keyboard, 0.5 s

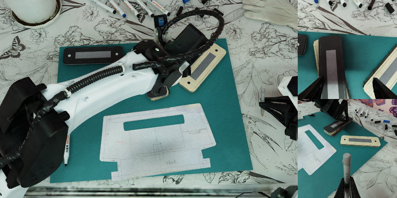R 279 604 244, -72 47 52, 58 -1 81, 8. L 42 634 375, 1 80 60, 99 -8 9, 77. Camera 712, 0 92 39, 100 0 0

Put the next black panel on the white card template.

R> x8 L> a3 f29 s5 k2 e1 j3
